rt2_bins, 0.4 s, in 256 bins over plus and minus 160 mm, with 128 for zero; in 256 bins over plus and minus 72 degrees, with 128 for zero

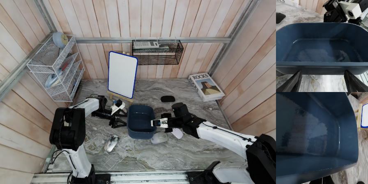R 276 -54 115, 31 71 -63, 89 0 45, 0. L 293 126 127, -15 -93 -34, -93 1 37, 74. Camera -48 62 800, 63 -1 -77, -2 -100 0

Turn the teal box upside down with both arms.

0 116 129 145 134 184 96 255 119 130 147 138 172 140 45
